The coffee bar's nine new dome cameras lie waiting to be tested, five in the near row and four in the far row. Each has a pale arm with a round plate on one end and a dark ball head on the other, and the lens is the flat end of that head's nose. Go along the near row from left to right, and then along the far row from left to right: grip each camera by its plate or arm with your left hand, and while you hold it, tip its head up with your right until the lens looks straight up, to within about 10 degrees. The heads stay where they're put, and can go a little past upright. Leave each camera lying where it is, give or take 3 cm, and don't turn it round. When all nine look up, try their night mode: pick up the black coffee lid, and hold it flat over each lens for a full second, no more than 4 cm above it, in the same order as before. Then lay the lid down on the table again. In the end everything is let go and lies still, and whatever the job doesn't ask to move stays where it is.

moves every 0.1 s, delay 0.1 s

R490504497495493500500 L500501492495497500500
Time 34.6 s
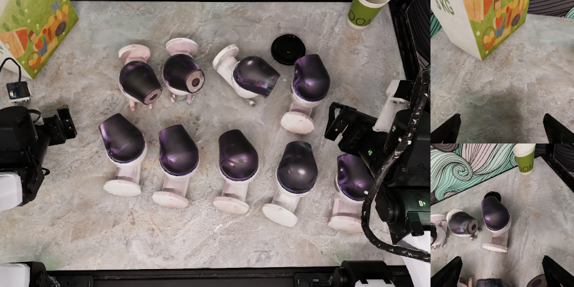C568 R568657330497555583593532482095 L408692347485555582598498519094

R479507494490487501500 L499503484491495499500
R459506496486479501500 L501495472487492500500
R441498500485474501500 L502486464485489501500
R427493505488473502500 L506476458487488504500
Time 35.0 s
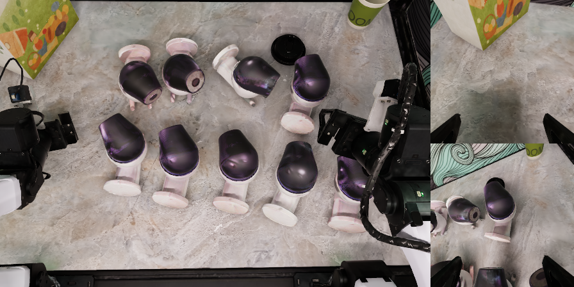C568 R562660329487565575594531489095 L410692342483561577598499522094

R423494507490477501500 L507473453487487505500
R422498506491479501500 L510475448489487507500
R422499507491481502500 L511476445490486508500
R425499507492483502500 L514477446493487509500
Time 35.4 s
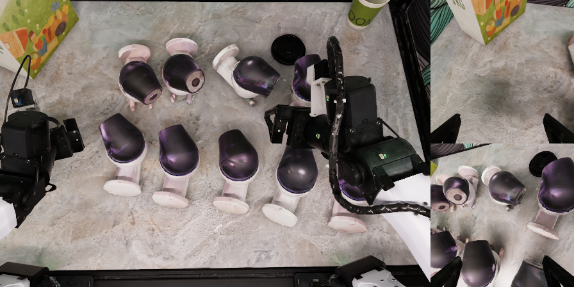C568 R535661331467573559594531514095 L418681331477564573596503527094

R425499507492483502500 L514477449496487510500
R424500505492482502495 L516480453500489511500
R423502504492481502495 L517482456503490511500
R423505502491479501500 L524485461508494509500
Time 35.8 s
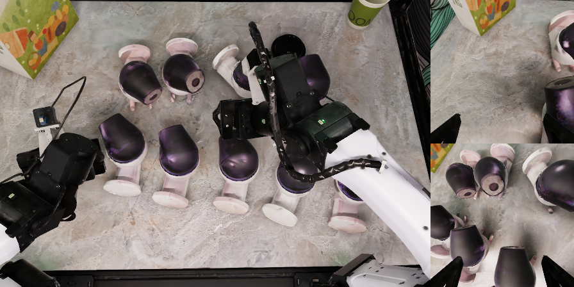C568 R510663333457579544590533530092 L431674318474565571596509526094

R422507499490478500500 L530487467513497508500
R423509497489476500500 L539497472517505505500
R424512494489474499500 L545504477520511502500
R430513491488472499500 L537507485520516500500
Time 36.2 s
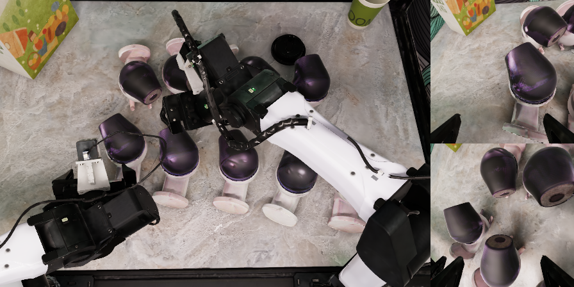C568 R484666335449582526581536546090 L449674306479558579598513516094

R435514490488470499500 L527509491519518499500
R449512491489472500500 L512508498515515499500
R460510492491475501500 L507504501513514499500
R473507495494482501500 L500503503509508501500
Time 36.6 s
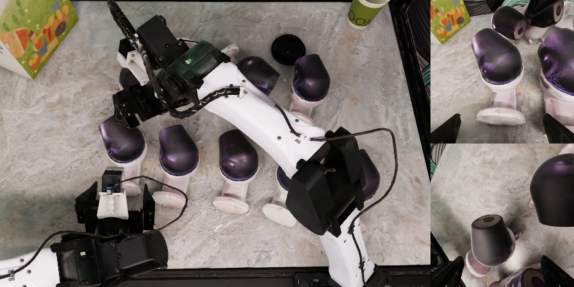C568 R462670337444583506567541562090 L457682301497548588599511498094

R479504498497488502500 L493505503506504505500
R488503494498492501500 L493501503505501505500
R494504492497495501500 L493499502504500505500
R497504491497496500500 L494497502503499504500
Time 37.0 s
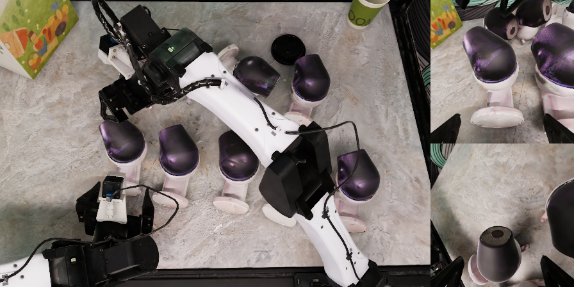C568 R456670339442582500560543568090 L458684301503545589599511492094

R497504492497497500500 L493496502503499504500
R497504493498497500500 L493497502503498504500
R497504493498497500500 L493497502503498504500
R497504494498497500500 L493497502503498503500
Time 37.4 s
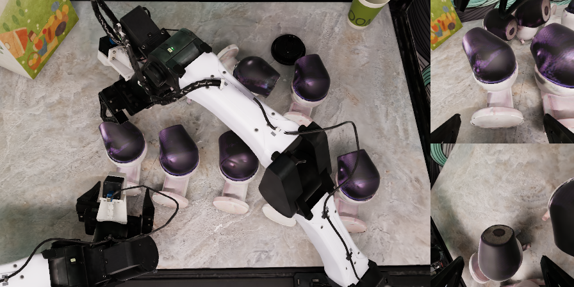C568 R456670338442582498559543568090 L458684302503544590599512491094

R498504496 L494499501502499503500
R499503498 L495500500
L496501500
R499497501 L498501500
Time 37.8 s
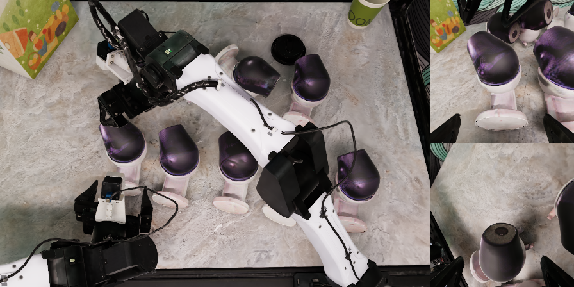C568 R455672336443582495558544569090 L456683302501542591599514493094

R499497501
R499498501
hold
hold
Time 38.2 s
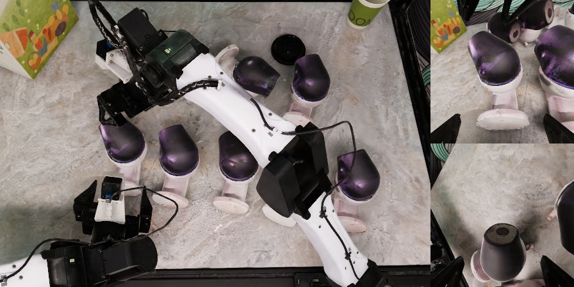C568 R455671336442582495557544569090 L456683302500542591599515493094

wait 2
R495499500504501501500 L505504503501500496500
R490498500508502501500 L510508506502501493500
R487513498506502500500 L510514509502501493500
R485520499504502499500 L510516510502502494500
R487515503503503501500 L510516509501502494500
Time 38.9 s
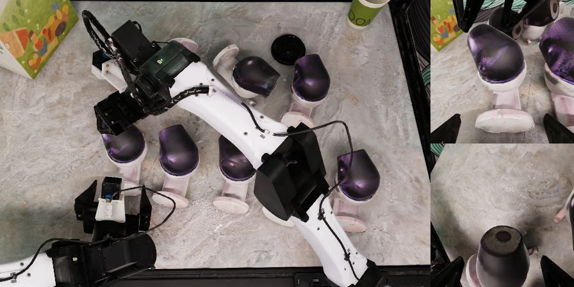C568 R452678333444583495557542571090 L454688304499541591599515495094

R488514506502503501500 L510515508501503495500
R493518505501503499500 L508514505499502496500
R496521502499502498500 L504513503499502498500
R498514501500502498500 L506507502499502497500
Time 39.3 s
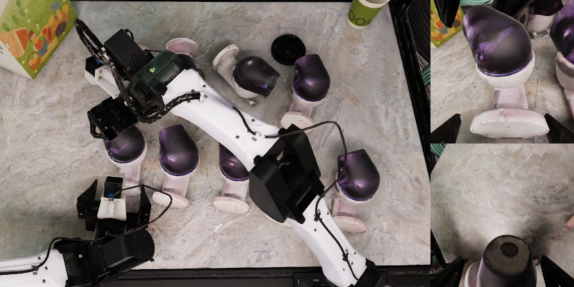C568 R449680333443582496556542571090 L453694305497540591598517495094

R500509502500503498500 L507504501499502497500
R501506503500503499500 L509501501499502496500
R502506503500503499500 L508501500499502496500
R502507503500503499500 L508501500498502497500
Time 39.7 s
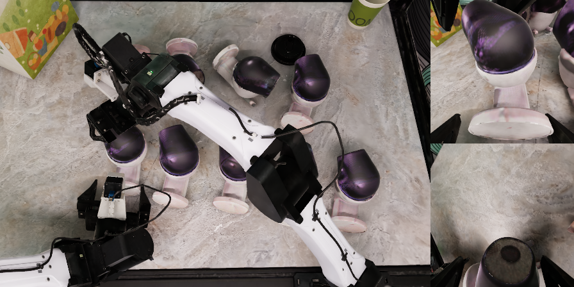C568 R448681333443582496556542571090 L453695306497540592598517496094

R502506503500503498500 L507501500498502497500
R501502503 L506501500499502498500
R500500503 L505500501
R500499502 L504500501
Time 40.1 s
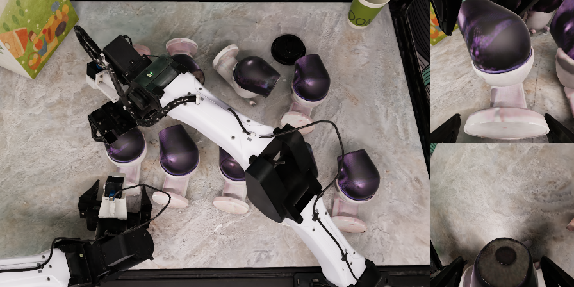C568 R449683333445583496558542570090 L454695306499541591599515494094

R499499502 L502499500
hold
R499498501
hold
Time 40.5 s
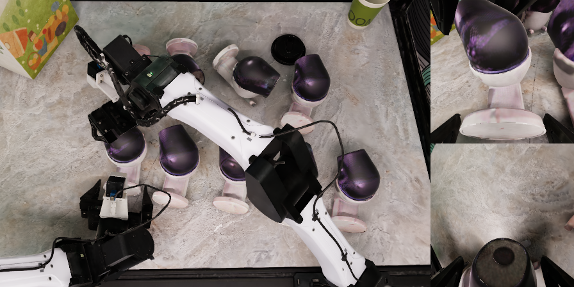C568 R449683334445583497559541570090 L455695306500541591599515493094

hold
hold
hold
hold
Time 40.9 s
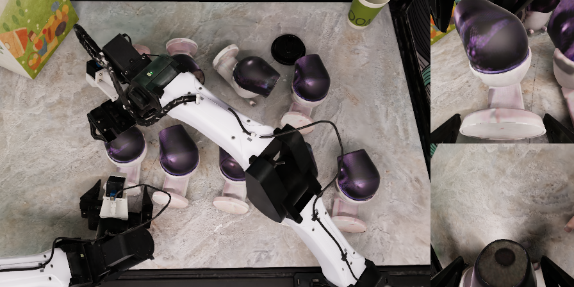C568 R448683334444583498559541570090 L455695306500541591599515493094

hold
hold
hold
hold
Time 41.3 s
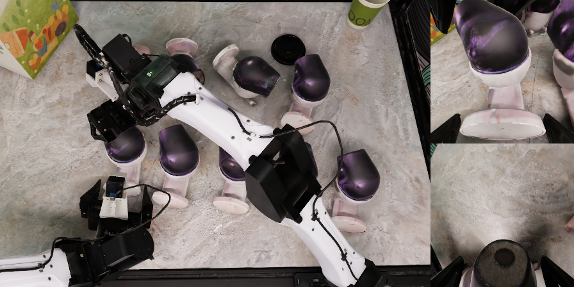C568 R448683334444583498559541570090 L455695306500541591599515493094

R498498499500498501460 L500499501500500500466
R495496499501496503460 L500499501500500499466
R490481499510485512478 L501499501500500500483
R485465499518474521486 L501499500500500499484
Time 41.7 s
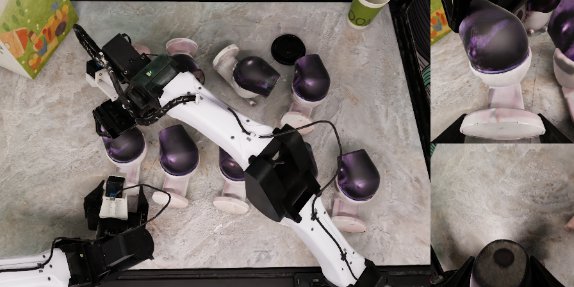C568 R448683334444583497558541570064 L454695306500542591599515493078

R484458493526462533486 L502499500500500499484
R483451489532453542486
R489455485531453548490
R495459483528456551490
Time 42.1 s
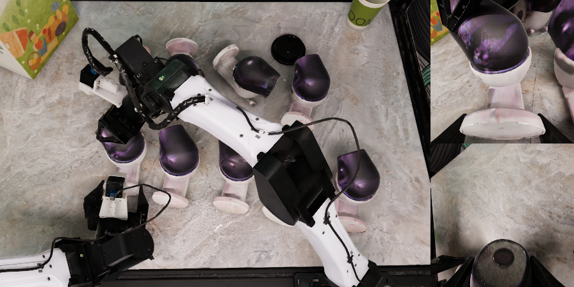C568 R447680330430571489524538589064 L454695306499542591599515494078

R500473486520467544490
R503487488512477534490
R503494492507487520490
R504500495503495509490
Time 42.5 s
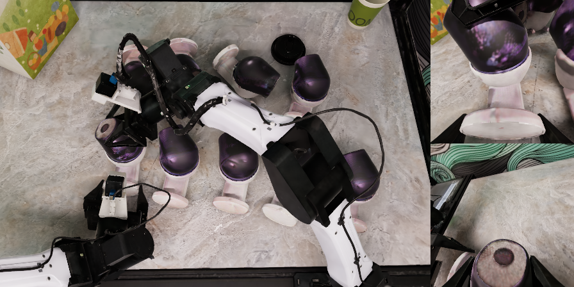C568 R449677327415545473485527595064 L454695306499542591599515494078

R505506497501500499490
R508512498499503494490
R513512499501509480520
R518512499503515466520
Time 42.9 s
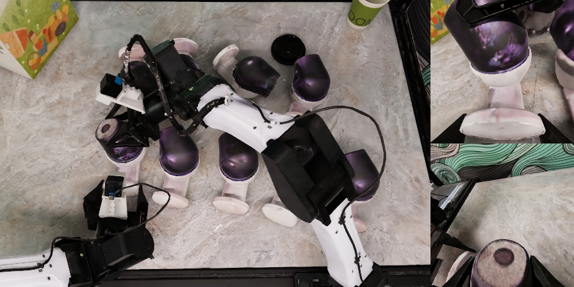C568 R450677327414542472482526595066 L454695306499542591599514494078

R523517497506519453515
R524511495509519450500
R521503495509518453500
R520504496507518457500
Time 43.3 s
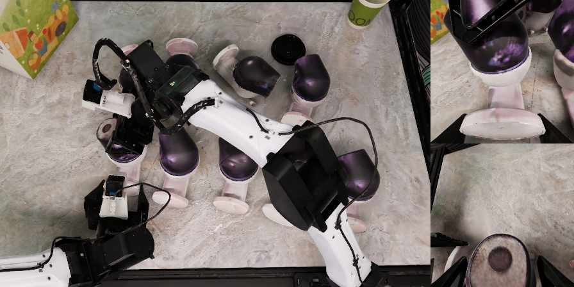C568 R450679327433573489507521598082 L455695306500542591599514494078

R514509499504515468500
R511513501501511478500
R511511501499507487500
R506505502500504495500
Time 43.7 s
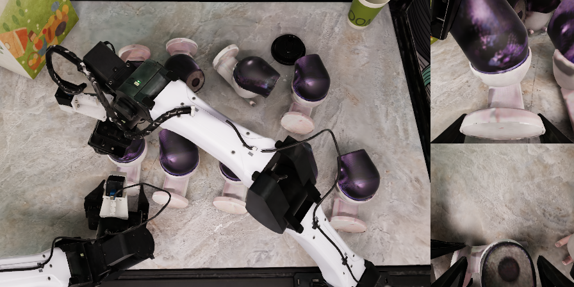C568 R448677327452588502521509597082 L455695306500542591599514494078

R505501501500502498500
R504499501
R501496503501501501466
R497493504502501503466
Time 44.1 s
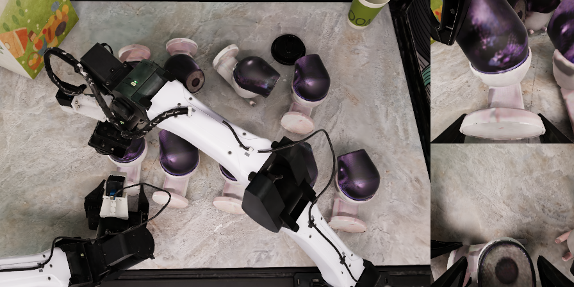C568 R449678327455589503523508597067 L455695306500542591599514494078

R492478507506497512483
R486462509509493521488 L498500501
R487455509513490532488 L498500501
R486449507516486541488 L498500501
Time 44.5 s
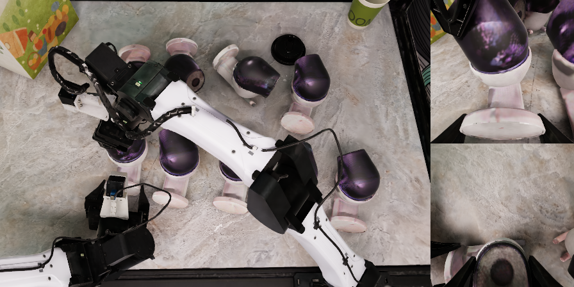C568 R450678328451587504522508597061 L455695306500542591599514493078

R493455504515488545490
R498462502514490544490
R503481498509494531490
R509500494505497518490
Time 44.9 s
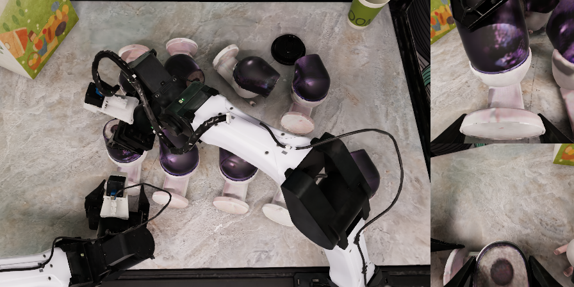C568 R453676327426567503514511598061 L455695306500542591599515493078

R506501496504499510490
R504501496504499505490
R503501497504498502490
R503502497504498500490
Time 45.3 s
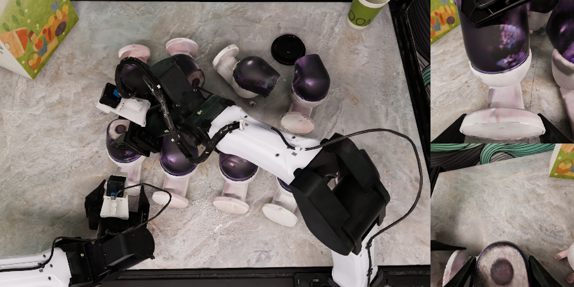C568 R454676327418558504512511599061 L455695306500542591599515493078

R503502496504498500490
R503502497504499500490
R503502497503499500490
R503502497503499499490
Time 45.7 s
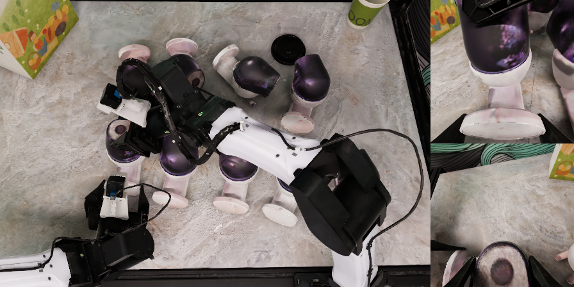C568 R454676327417556504512511599061 L455695306500542591599514493078

R503502497502498498490
R503502497502498498490
R503502498
R503502498
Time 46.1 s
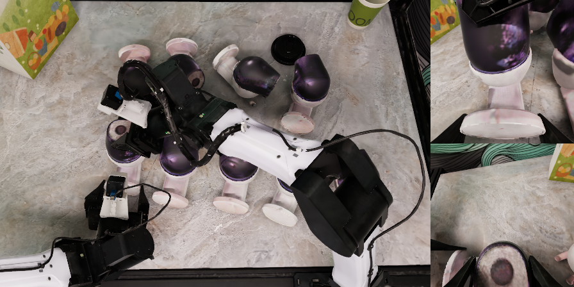C568 R454675326417556504511510599061 L455695306500542591599514493078

R502503498
R502503499
R502504499
R502504500
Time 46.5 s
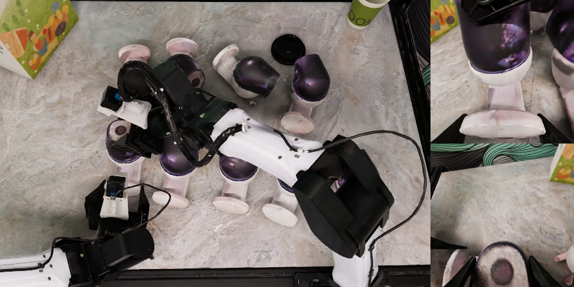C568 R454675326417556504510508599061 L455695306501542591599514493078

R502504500
R501498500500500500534
R499491500502500502534 L500500500
R500487500499501503521
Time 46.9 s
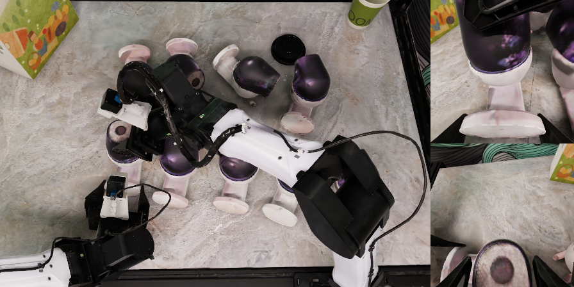C568 R456677325419559504509505599083 L455695306501542591599514493078

R497476503498502506500
R497465504498502508500
R499456505498502509500
R501448505498503510500 L499500499500500500517
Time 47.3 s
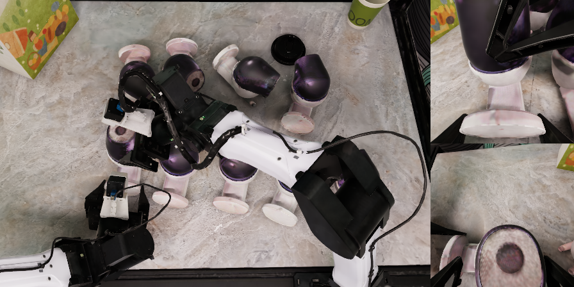C568 R458680323423564502507505600094 L455695306501542591599514493078

R503444506497503510500 L498500499500500501517
R505444508493504509500 L499497497499500501513
R506446510489506508500 L501496495
R504454510486506508500 L501495494497501501500
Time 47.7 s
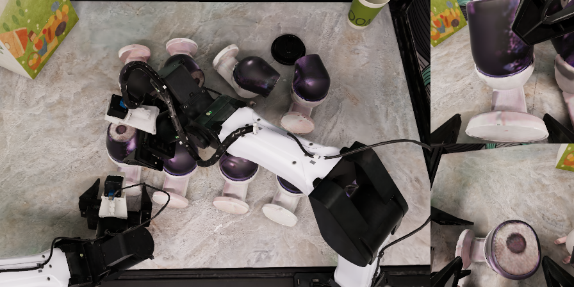C568 R462673323424565502508507599094 L454693306499539592599513496093

R502463507484506507500 L500496492497502503500
R501466506484506507500 L498499491496502505500
R500466507485507507500 L496500491495502506500
R500468508485507506500 L496499492495502506500
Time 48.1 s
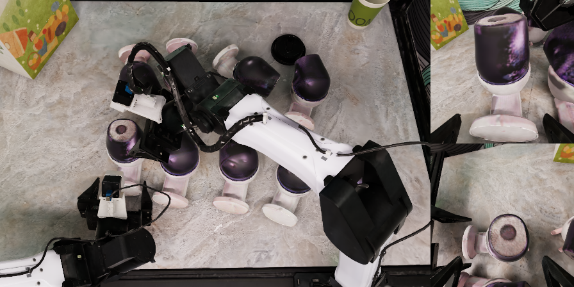C568 R465670324427568498511515598094 L455688305499538593599511497093

R501470509485507506500 L495498491495502506500
R501472509484507506500 L493496490496501505500
R502477509483508505500 L492494490497500505500
R501481509483508505500 L491490490500497503500
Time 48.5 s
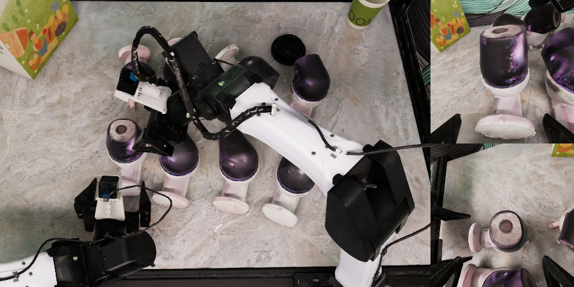C568 R468666325428569495514521597094 L455685304498537593599510498093

R501484509483508504500 L490487490503494502500
R502485508482508504500 L491483489508492498500
R503485509482508503500 L492482488511491496500
R506486509480509502500 L501482488512492493500
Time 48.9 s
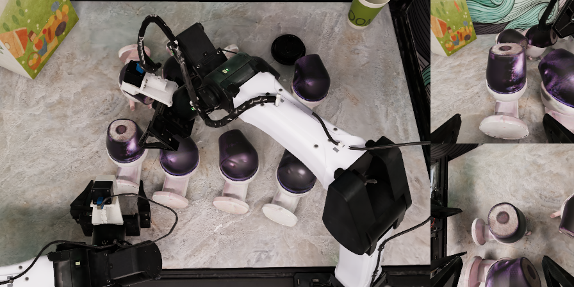C568 R472665326431572491518530594094 L456678302495530595600504504093

R509487509478510501500 L509481488511494490500
R512491510476512500500 L531485486506500484500
R514493510475513499500 L549490484501506479500
R514496511475514498496 L547501486493512483500
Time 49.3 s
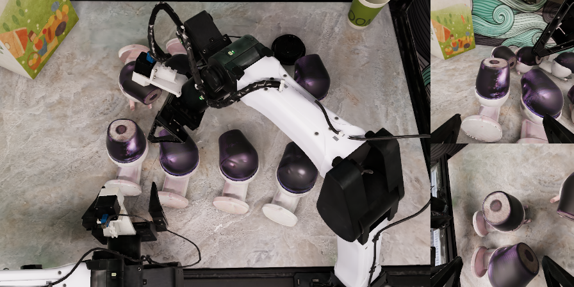C568 R477665328435574484525541588094 L465671298496520598599487506093

R513497511475514498500 L540510489488516488500
R510499511476514498500 L528520492484521494500
R508500510477514498500 L523528491481526498500
R507502508477514497500 L515533493482525502500
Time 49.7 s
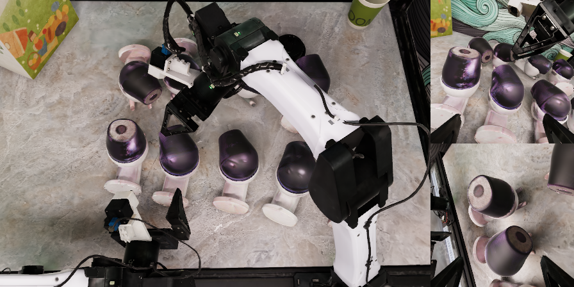C568 R484668330441577476536552578090 L475671295512524596595468496093

R506503507476515496500 L510534496483522505500
R504505506475516495500 L505529496488516507500
R503507505475517494500 L501524495492511509500
R499507505476517495500 L501519494494508508500
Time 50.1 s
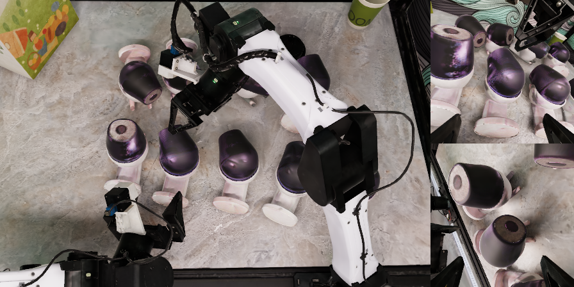C568 R488673331446578467546560566090 L476677296524534591593466488093

R495506506477516495500 L500517494495507507500
R491503508483514498500 L500517494495507507500
R488500509488513501500 L499517495495506507500
R490496507491512503500 L499516495495506507500
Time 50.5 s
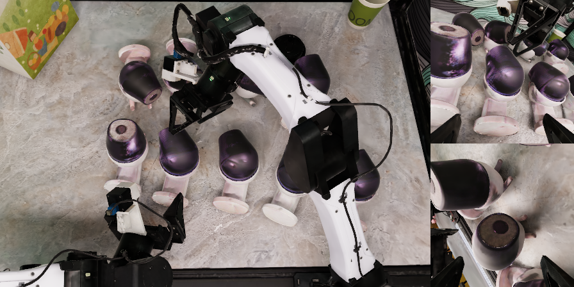C568 R488678331451577459555563554090 L476677296525535590593466487093

R489493508493511504500 L499516495495506507500
R489493508493511504500 L499514495496505506500
R489493508494511504500 L499510496497504505500
R490493509494511504500 L500506497498502503500
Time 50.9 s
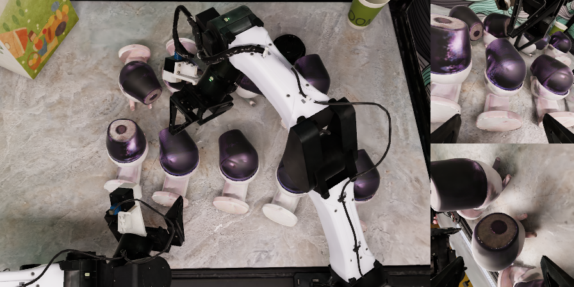C568 R488678331451577459556564553090 L476680295527538588594470485093

R490493509494510504500 L500503499
R490494508495509504500
R492496507496507503500
R496498505497506502500
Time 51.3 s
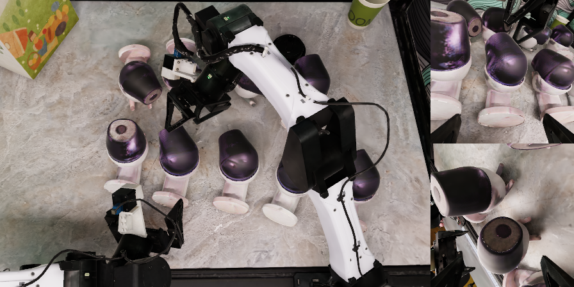C568 R486677332448574459557567548090 L476681295528541587594471483093

R498499504498504501500
R500500502
hold
hold
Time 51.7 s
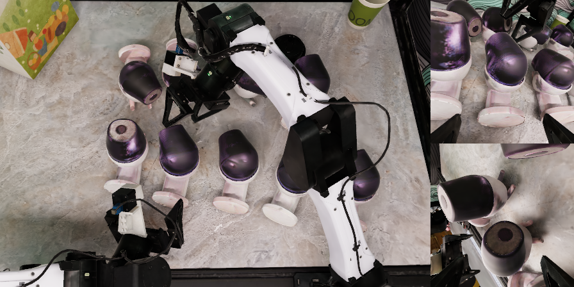C568 R485676333444573460558569544090 L476681295528541587594472483093

hold
R501501499
R501501499
R501501499
R501501499
R501501499
R501501499
R496502500503500499500 L508503503501501497500
R492502501507500499500 L515507506502502494500
R488505499507500500500 L517515508502502494500
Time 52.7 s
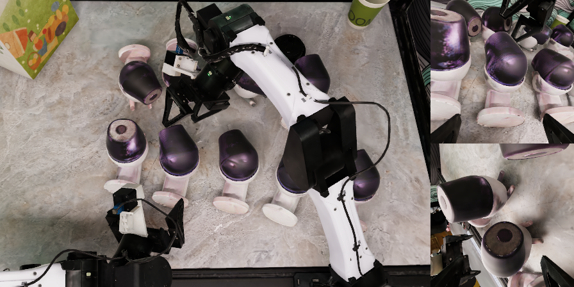C568 R485678333445573460558569543090 L477683296527540588594471484093

R485503497506500501500 L516520508501502495500
R484501495505500502500 L515519507500503495500
R486500495505500502500 L513518506500503496500
R490499494503500501500 L509516504499503498500
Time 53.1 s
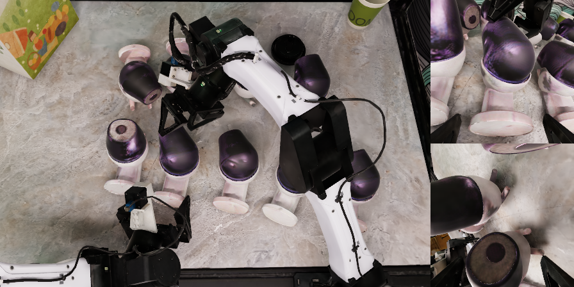C568 R482684331446573459559568543090 L479690299526539588595472484093

R492496494503500500500 L506515503499502500500
R494491497504500501500 L504509501
R495489498504500501500 L503505499
R497487500504500501500 L503501498499503499500
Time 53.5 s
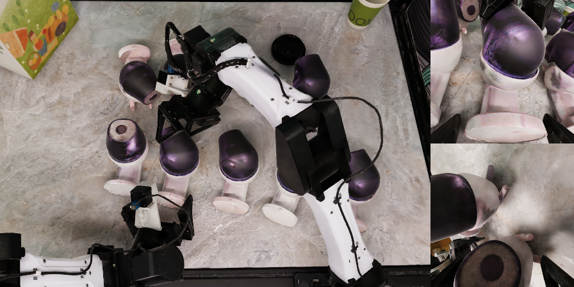C568 R481688329447573457560568542090 L480695300525540588595473485093

R498486500504500501500 L502501498
R497486500504500501500 L502502498
R497486500504500501500 L501502498
R498487500504500501500 L501501498
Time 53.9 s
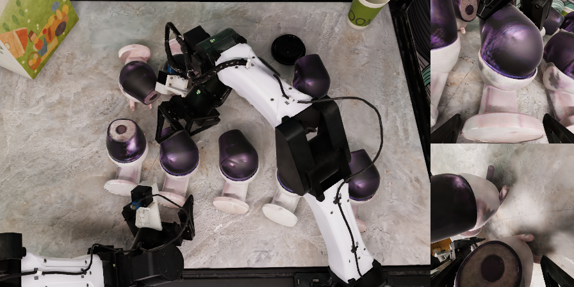C568 R481687329447573458560568542090 L480695300526540588595473484093

R498489500503500501500
R500494501
hold
R500503501
